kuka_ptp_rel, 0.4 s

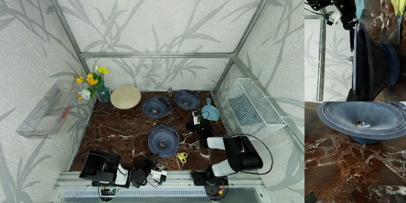R joints 6 88 22 38 -2 -5, 373 -259 70, 88 12 -46, 17 -98 6, 97. L joints -95 93 7 76 -56 82, 109 17 106, 76 -64 -12, -9 8 -99, 2. Camera -116 47 890, 64 0 -77, 0 -100 0

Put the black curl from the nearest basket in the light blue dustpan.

R: PTP_REL {A1 5.52, A2 -10.99, A3 2.11, A4 -22.26, A5 4.82, A6 0.63}
R: GRIP(86.1)
L: PTP_REL {A1 9.04, A2 -25.22, A3 1.89, A4 -25.81, A5 10.91, A6 2.81}
L: GRIP(0.0)
